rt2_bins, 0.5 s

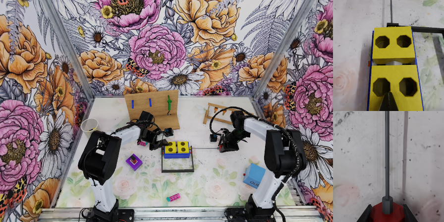R 319 -238 38, -2 35 -94, 100 1 -1, 36. L 324 59 74, 3 -73 -69, -100 0 -4, 0. Camera -134 67 880, 65 -1 -76, -1 -100 0

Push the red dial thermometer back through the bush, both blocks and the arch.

0 128 134 127 127 127 128 186 128 128 128 128 127 128 255
